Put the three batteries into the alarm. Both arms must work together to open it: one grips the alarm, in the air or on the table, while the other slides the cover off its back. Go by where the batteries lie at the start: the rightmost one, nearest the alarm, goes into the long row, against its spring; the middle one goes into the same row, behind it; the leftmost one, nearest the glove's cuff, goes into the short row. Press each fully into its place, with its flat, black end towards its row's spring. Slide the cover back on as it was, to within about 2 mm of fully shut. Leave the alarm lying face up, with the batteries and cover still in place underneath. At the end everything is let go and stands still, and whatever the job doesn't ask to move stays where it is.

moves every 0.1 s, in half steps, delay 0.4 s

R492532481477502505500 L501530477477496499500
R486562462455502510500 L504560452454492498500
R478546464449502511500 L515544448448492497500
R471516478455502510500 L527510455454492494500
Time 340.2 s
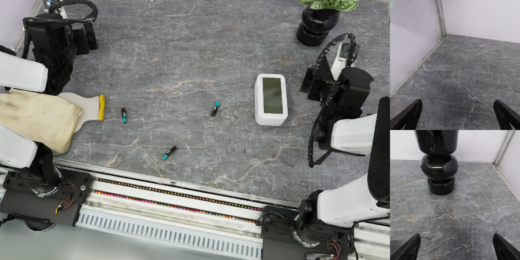C566 R585657360528537589596493473091 L414653396483537591599507516091

R466494487459500509500 L533484462459492492500
R468492484459502509500 L532482460459490492500
R469500478455502510500 L529490455456490495500
R468502474453502510500 L528494451454490496500
R467500472453502510500 L526492449456490495500
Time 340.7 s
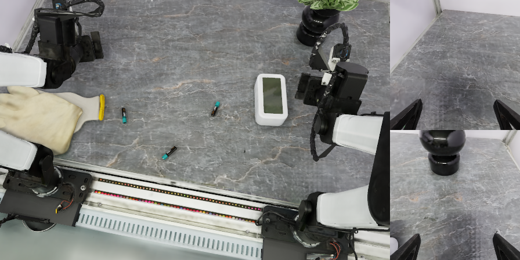C566 R581662357524556579597492476091 L419658390485557581599508514091

R467496472453502510500 L528492449456490495500
R467500472453502508500 L532496450454492494500
R467506470451502509500 L534498450452492494500
R466510466449502509500 L534498448450494495500
R466506466449502509500 L535496445450494495500
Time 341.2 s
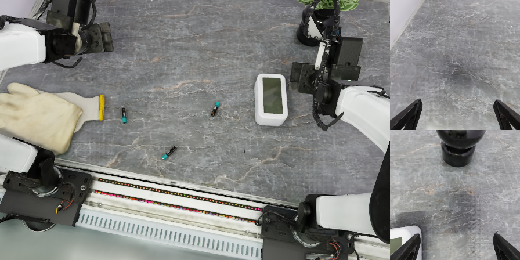C566 R573658357518574565598493480091 L428653385487574566599505513091

R465502469451500509500 L535496445450494495500
R464500467451500509500 L535496445450494495500
R462500465449500511500 L535494443450494495500
R459500464449500511500 L535492443450494495500
R459498464449500511500 L536490441450494495500
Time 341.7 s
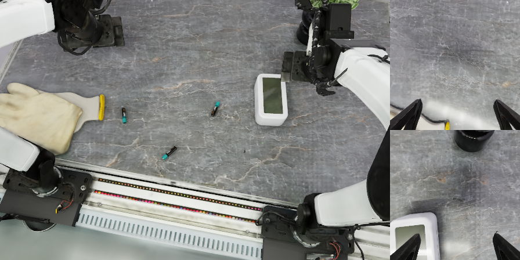C566 R567656357514587548598494483091 L437650380491587548599503513091

R459496462447498511500 L534488441450494495500
R460494459447498511500 L536488449452496496500
R460494458445498512500 L536486457456496497500
R459494462447498511500 L532490468465496497500
R456492469451498511500 L525492476473496500500
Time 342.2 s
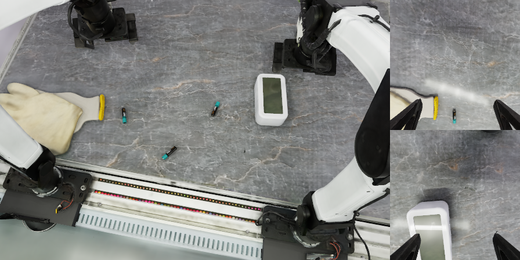C566 R560653357508597523599495487091 L448647375497597522599500513091

R461498482459498509500 L509494476480496502500
R465502491467498507500 L500496480484498503500
R475514489475500506500 L492498481489498505500
R482522483478500503500 L490498484491498504500
R490524472480502502500 L491498486491498504500
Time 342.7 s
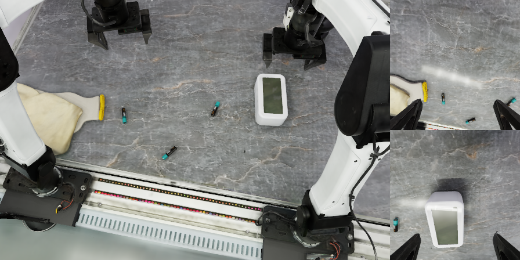C566 R554652359502600503599498490091 L456645373501600506599498514091

R493524469482502502500 L493498487493498504500
R494518471484502501500 L494498489493498504500
R494516473484502501500 L496500493
R495510479488502501500 L497500497
R495510479488500501500
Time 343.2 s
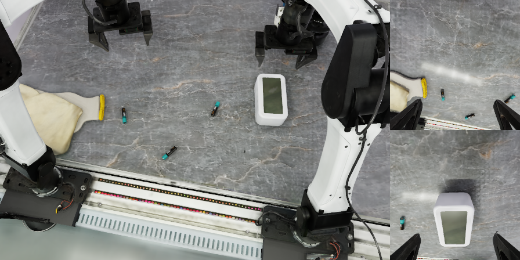C566 R550654361499600493600500491091 L457644371501600502599498514091

R495510479488500501500
R495510479488500501500
R495510479488500501500
R498508482490500500500
R499504486492500500500
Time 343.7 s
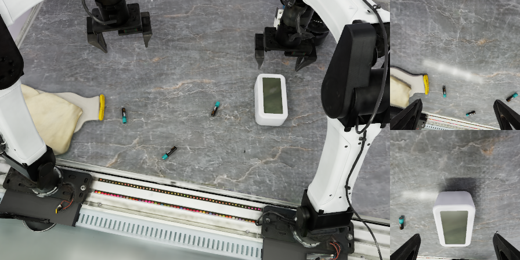C566 R550655360499600492600500491091 L456644370500600499599500515091

R500500492
hold
hold
hold
hold
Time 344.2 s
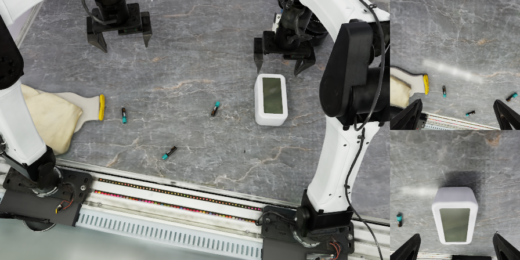C566 R549656358499599487600500491091 L456644370500600499599500515091

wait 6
R495514507502498502500
R492528512503496505500
R492552502497496505500
R495570487486496503500
R497580486480496502500
R498580492480496500500
R498568500484496501500
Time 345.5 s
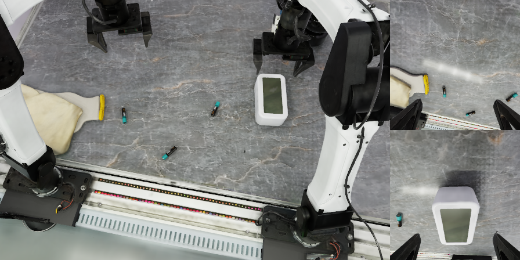C566 R549658358498599486600501491091 L456644370500600499599500515091

R497552507490496500500
R498524511
R499506513
R498496511504496501460
R500496510504496501460
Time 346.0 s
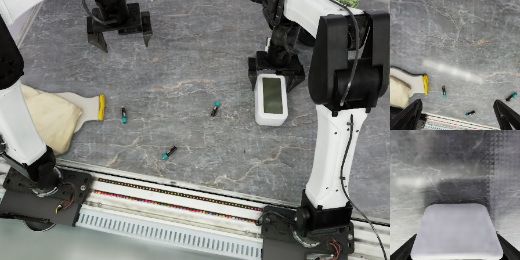C566 R548673354498596471600499491091 L456644370500600499599500515091

R498496509505496503460
R499498506502496502460
R501498504502498502460
R501498504
hold
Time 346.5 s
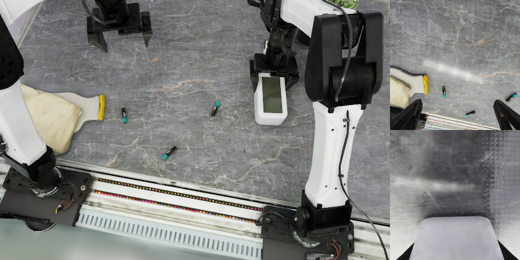C566 R548675355499595470600499492075 L456644370500600499599500515091

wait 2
R502488518512500499490
R501480534525500501490
R503456542543502499490
R504432546559502497490
R503414542573502496490
R502404536576502494490
R500406529576502494490
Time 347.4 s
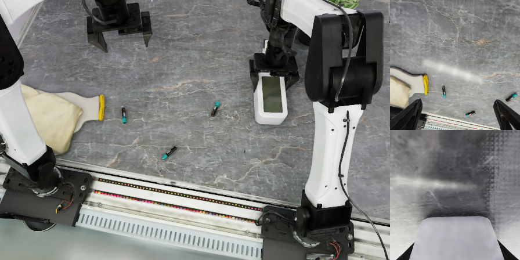C566 R548675356498596472600500493075 L456644370500600499599500515091

R499410531576502494490
R500418529579502497490
R500420527582500499490
R500428518582498501490
R499430516584496502490
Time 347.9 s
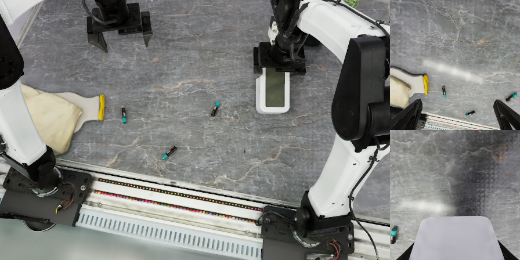C566 R547661359499599512600502496075 L456644370500600499599500515091

R499432515584494502490
R499430513587492504490
R497424513589492505490
R496416511592490507490
R493412508593490506490
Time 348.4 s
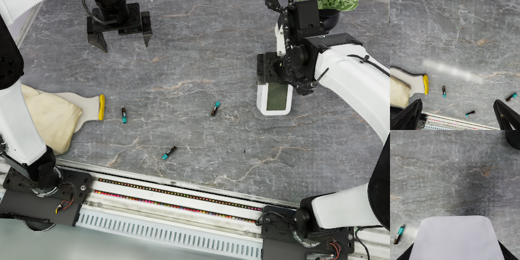C566 R547653354497587549600503501075 L456644370500600499599500515091

R493406506594488508490
R494414501590490507490
R497418497584492508490
R498434500569494507490
R499446506557498508490
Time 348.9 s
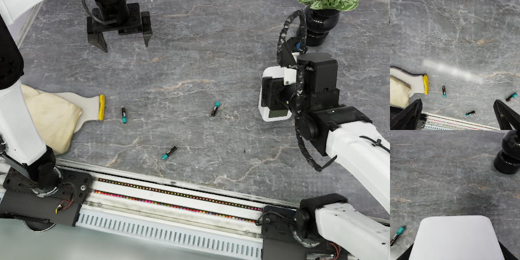C566 R548650347492561579600502509075 L456644370500600499599500515091

R501462514542500507490
R501478514532500507490
R503488512524502505490
R503502505515502505490
R504500499511502504490
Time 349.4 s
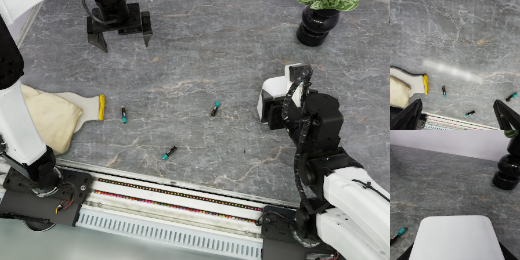C566 R547651343486539591599500515075 L456644370500600499599500515091

R505500497507502503490
R507500492503502503517
R505500495503502503517
R505500493503502503516
R505498495
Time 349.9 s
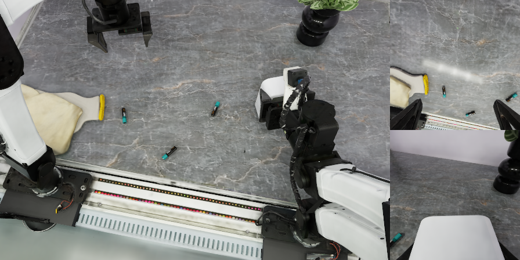C566 R547653345485531594599499516075 L456644370500600499599500515091

R503494497
R502486502507502503500
R501486504507500503500
R500488502505500503500
R500492502
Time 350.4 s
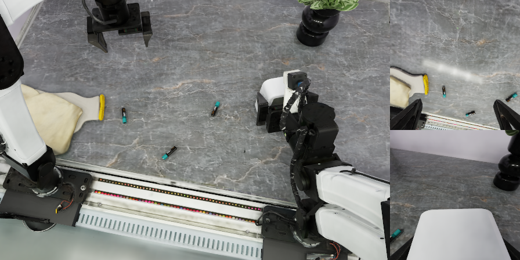C566 R547655343486533593599499515090 L456644370500600499599500515091

hold
R502538481472500496500
R506578462447500491500
R505564466439500491500
R503540475441500490500
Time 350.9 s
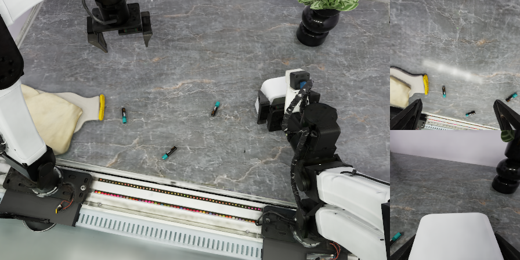C566 R547653344486530594599500515090 L456644370500600499599500515091

R502518481443500492500
R503514477445500492500
R504522471441500490500
R505524466438500489500
R505526466436500489500
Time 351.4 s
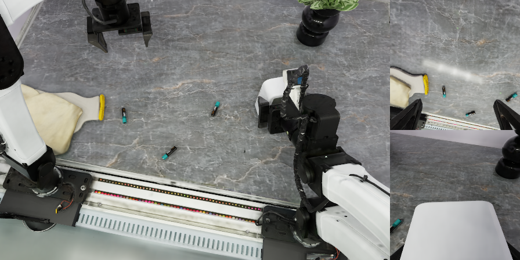C566 R548656342487548587599500515090 L456644370500600499599500515091

R505520464438500489500
R506518462440500488500
R506514462440500488500
R508512461440500488500
R508510461438500489500
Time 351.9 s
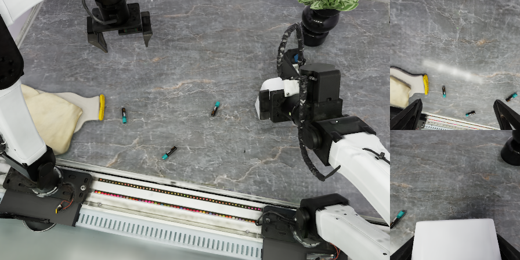C566 R548654342489570571599501515090 L456644370500600499599500515091

R507508458438500489500
R507506456438498489500
R508504453438498489500
R508502453438498489500
R510500453438498489500
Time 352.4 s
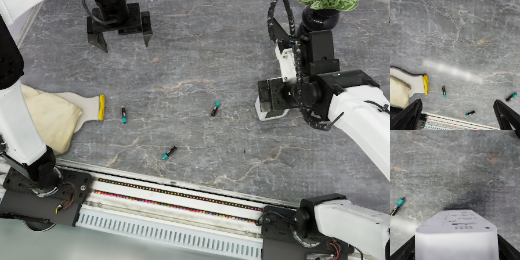C566 R547653341492588547599501515090 L456644370500600499599500515091

R510500451436498489500
R511498448436498487500
R511494448436498487500
R511492446434498488500
R511488446434498488500
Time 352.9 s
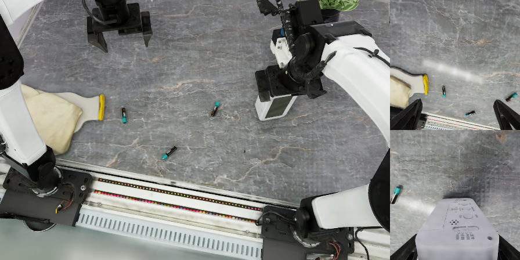C566 R547652341496598520599501514090 L456644370500600499599500515091

R510490453436498489500
R509490457438498489500
R509492465449498491500
R508494472458498493500
R509490465466498493500
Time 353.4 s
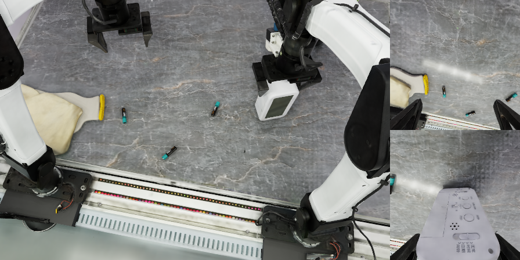C566 R547652341500600492599501514090 L456644370500600499599500515091

R510488461472498494500
R510490459474498495500
R510490459476498495500
R508490463476498495500
R509492465478498494500
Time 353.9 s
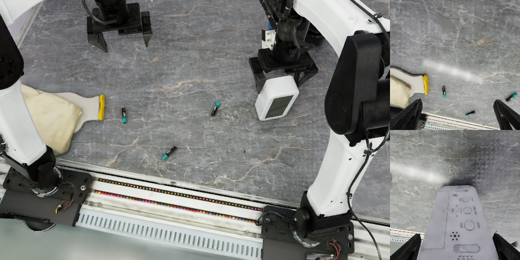C566 R547653344503597477599501514090 L456644370500600499599500515091

R509492467481498496500
R508494470483498498500
R507492476487498497500
R505496485491498498500
R502498491
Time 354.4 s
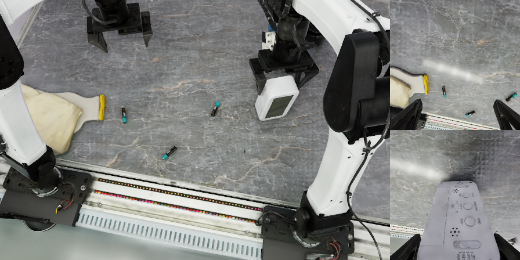C566 R547652342503596473599501514090 L456644370500600499599500515091

R501498496
hold
hold
hold
hold
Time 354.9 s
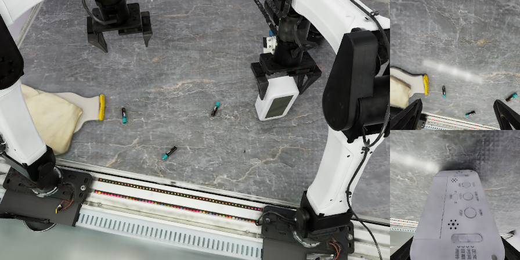C566 R548651338505594466599500514090 L456644370500600499599500515091

R498500500
R496498501
R496498501
R496498501
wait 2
R498498500502502500460
R498498500502502500460
R498498500502502500460
R498498500502502502460
R498498500502502502460
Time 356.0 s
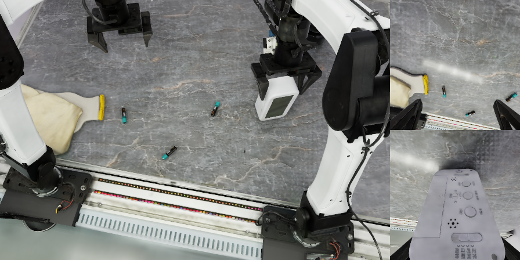C566 R548651338505594466599500515083 L456644370500600499599500515091

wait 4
R497490513513500503490
R491480526524498505490
R480470547544496513490
R470462560559492518490
R454466561567486524490
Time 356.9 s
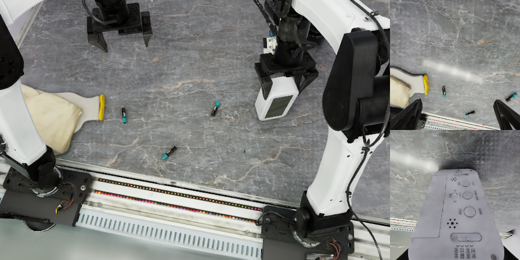C566 R548651338505594466599500514075 L456644370500600499599500515091

R442476564571482527490
R435484567574478529490
R432484574578476528490
R432476580582476529490
R429466589587474532490
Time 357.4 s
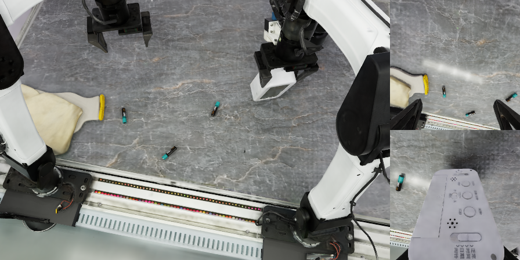C566 R545646344498600494599502516075 L456644370500600499599500515091

R426456592591474533490
R424446594593474533490
R422434595597474534490
R422422593602474535490
R423412590606474534490
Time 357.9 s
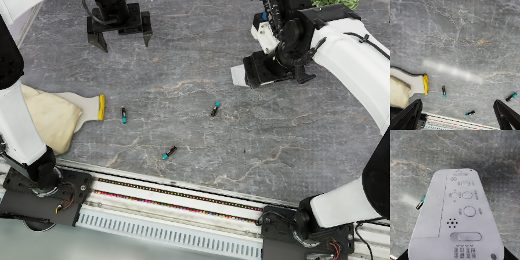C566 R536647348483594530595508529075 L456644370500600499599500515091

R422400584608474536490
R424410574601472533490
R426422563595472533490
R423450560577470526490 L524500515511486485495
R422478554562470523490 L548502531522472469495
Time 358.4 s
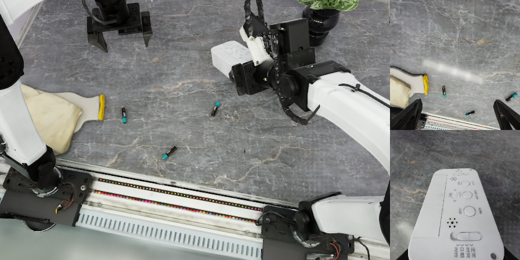C566 R526649355465570562590508543075 L456644370500600499599500515091

R416490557551470520490 L555504525526460458488
R415494559547468518490 L554498515529456453490
R416496563542470515490 L554486511532454448485
R417490571542472515490 L556480512533454446490
R430480566544478515490 L556482514533452446485
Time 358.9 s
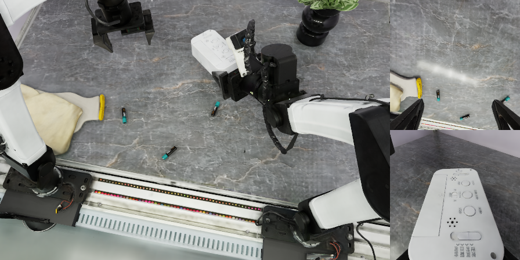C566 R516655362448546572583505556075 L459646372506600503598494521084

R444480553542482515490 L557482516531452444490
R464494532533486509490 L554486511529454447485
R474510522524490505490 L548488506528458449490
R481512514519490502490 L546488506527464453485
R486522509512492497490 L543488511526468458490
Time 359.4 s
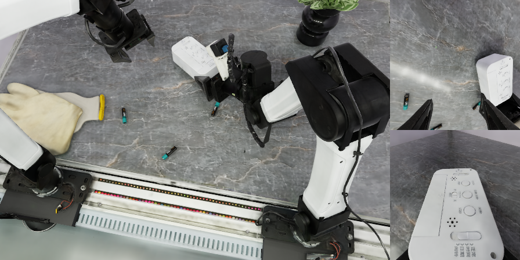C566 R504670369437540567575506566075 L465649370526594521584467543060

R487520505507492496490 L539492520523474466491
R490518502505494495490 L536498525522478471500
R492516500503494495490 L535506529518484478495
R492516500503496495490 L533516530515488484500
R492516500503496495490 L532524536510490490500
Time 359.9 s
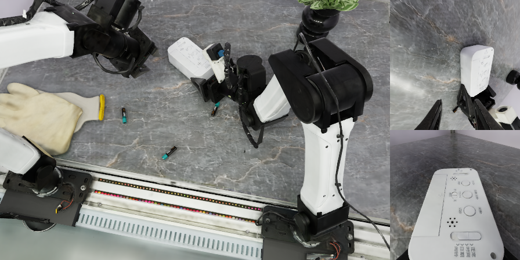C566 R502674372435536567573503569075 L472653366540584536564446554038

R492516500501496496490 L528530535508494492500
R494516499 L526530535507494494495
R497516497 L526526535507496494495
R499514494 L523518532507496496500
R501514494 L523508530507496496500
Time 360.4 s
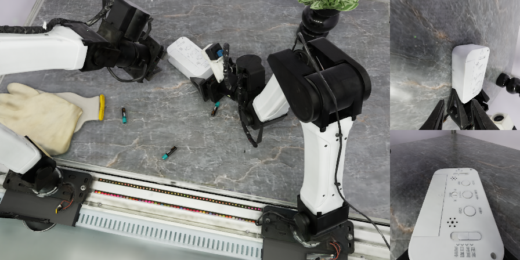C566 R502674373435536567572502569075 L478658369544579543556438555033

R501514494 L520492526509498494500
R501514494 L515484523510498492500
R501514494 L512482520511498494500
R503514493 L510484516509498494500
R503514493 L509486514507498494500
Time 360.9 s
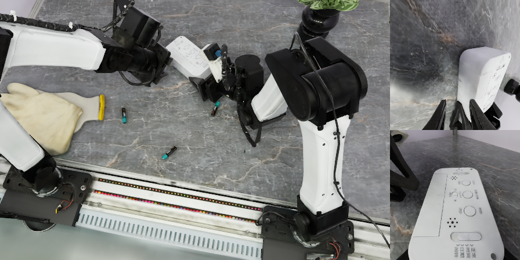C566 R501674373434535567571500570075 L481667371542581541557441558028

R503512495 L507486515507498494500
R503514495 L507488513507498496500
R503512495 L505490511505498497500
R503512493 L504494507
R503512495 L501496504
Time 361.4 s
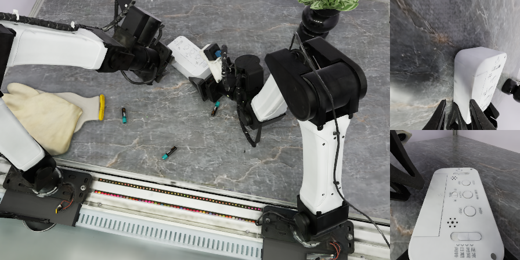C566 R501674373434534567571500570075 L482667372543579542556439557028

R503512495
R501510496
R501510496
R501510496
R501510496
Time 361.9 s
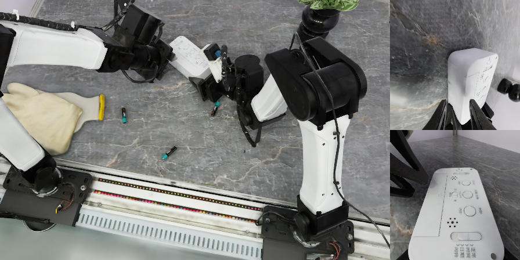C566 R501674373434534567571500570075 L483665374544578545554437555028

R501510496
R501510496
R501510496
R501510496
R501510496
R501510496
R499514494495498497490 L502506500497504503500
R496518493493498495490 L506512499495508505500
R492522492492498493490 L511516504495508505500
R490526490490498492490 L515522505493510506500
R494526489490498492490 L518522506495508505500
R497526488490498492490 L519516510497508503500
R502526489490500494490 L516516507497506503500
R502526489490500494490 L516516507498506500500
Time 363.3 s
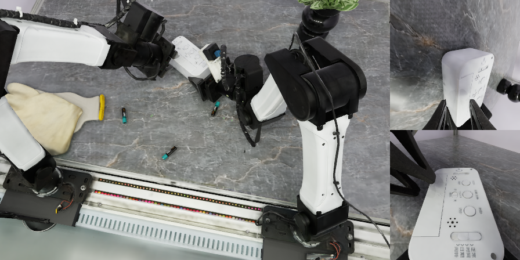C566 R500674373434535566571500571075 L484665376544578545555437555028

R502526489490498494490 L515518505
R501526487490498494490 L515518505
R501526487490498494490 L513514503
R501526487490498494490 L513514503
R501526487490498494490 L513514503
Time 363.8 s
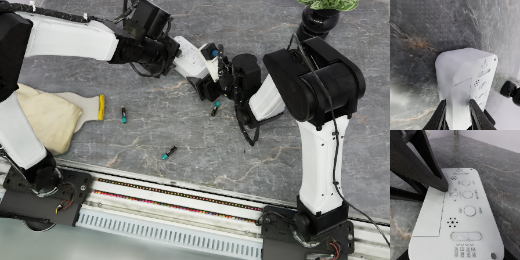C566 R499674374434535566571499571075 L486667378543580542557440556028

R501526487490498494490 L513514503
R501526487490498494490 L511512502500506498494
R501526485490498494490 L510510500500506498494
R501526485490496494490 L508508498500506498490
R499526486490496494490 L507508496500504498491
R499526484492494492490 L507510496498504498494
R496526482492494492490 L507510496
R496526482492494492490 L505506497
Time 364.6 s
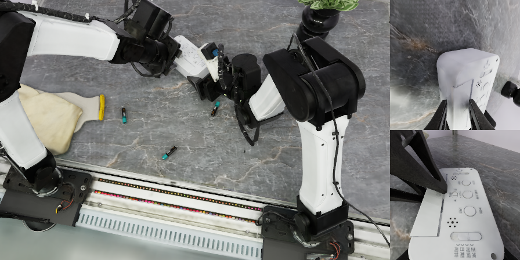C566 R500674374435535567572500570075 L486668378543580542558440556025

R496524482492492492490 L508502498
R496526482492494492490 L512504499498504498507
R496524482492494492490 L515504503498504498507
R496526482492494493490 L513506503500504498505
R496526482492494493490 L511508502
R496526482492494493490 L511508502
R496526482492494493490 L511508502
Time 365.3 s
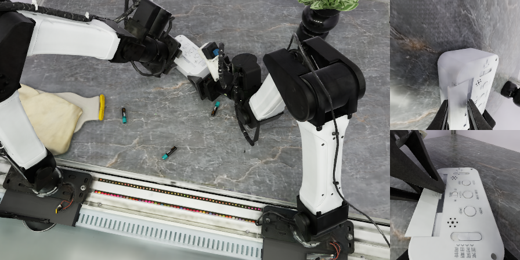C566 R500674374435535568572500569075 L487667378542580542558440555024

R496526482490494494490 L509504502
R496526482490494494490 L509504502
R496526482490494494490 L509504502
R496526482490494494490 L509504502
R496526482490494494490 L509502502
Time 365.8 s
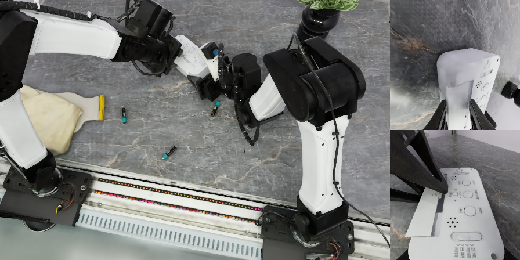C566 R500674374435535568572500569075 L487668379542580542558441556027

R496526482490494494490 L509502502
R496526482490494494490 L507502503
R496526482490494494490 L507504503
R496526482490494494490 L507502503
R496526482490494494490 L507502503
R496526482490494494490 L507504503
R496526482490494494490 L507502503
R496526482490494494490 L507502503
R496526482490494494490 L506504507500506498500
R496526482490494494490 L502506510500508498500
R496526480490492494490 L504506507499508496500
R493526479490492494490 L503508503500506498500
R493526479490490494490 L500506502500504498494
R493526479490490494490 L498506500500502500494
R493526477490490494490 L498504498500502498490
R493526477490490494490 L498502498502502498493
R493526477490490494490 L497500497502502498494
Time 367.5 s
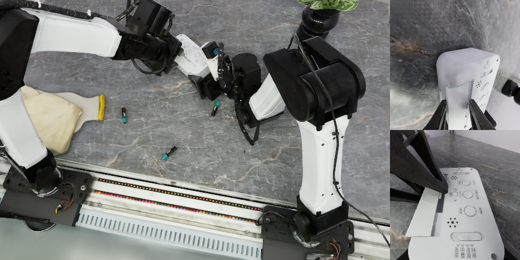C566 R500674375436535568573500568075 L487668379544580540559440554026

R493526477490490494490 L495500495502502498495
R491526477490490494490 L492496493502502498505
R493526477490490494490 L490494490
R494526481490490494490 L485492487
R495526487490490494490 L482490483
R498526492490490494490 L464498467493502506500
R499526496491492496490 L451506451486502513500
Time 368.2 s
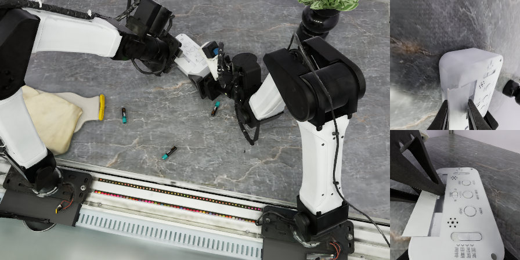C566 R501674375437536569573499568075 L487669379544580540559441554021

R503526495491494496490 L453506451485502514500
R507526494489496496490 L449502446480502519500
R509526494491498496490 L448496442475502524500
R509526494491500496490 L451494445476502524500
R511526495491502496490 L460484458481502518500
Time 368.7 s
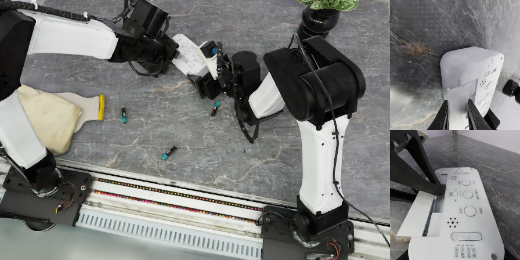C566 R499674375435536567571499570075 L485668378543581540560441554021

R512526497491504496490 L468482466485502516500
R512526497491504496490 L479472478492502510500
R512526497491504496490 L485466487495500505500
R512526497491504496490 L485468489
R514526497491504496490 L485468487
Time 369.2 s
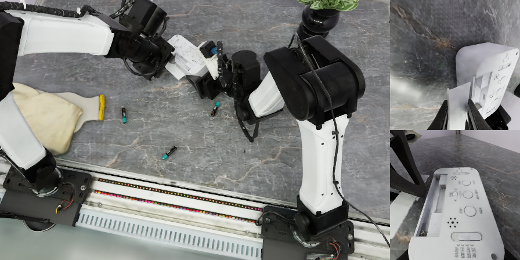C566 R499674375433536565569499572075 L481668373537587532565451559021

R512526497491504496490 L487466488
R512526497491504496490 L485468489
R514526497491504496490 L485474487
R512526497491504496490 L482478485
R512526497491504496490 L482482483
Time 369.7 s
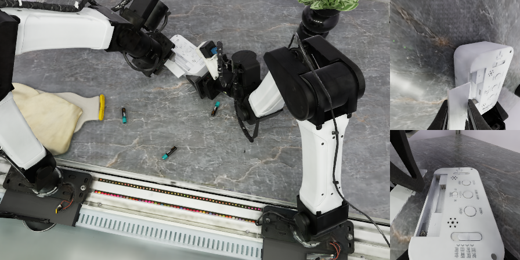C566 R499674375433536565569499572075 L481665373536588531565453559021

R514526497491504496490 L482482485
R514526497491504496490 L482480485
R514526497491504496490 L482480485
R512526497491504496490 L485484489
R512526497491504496490 L488492492
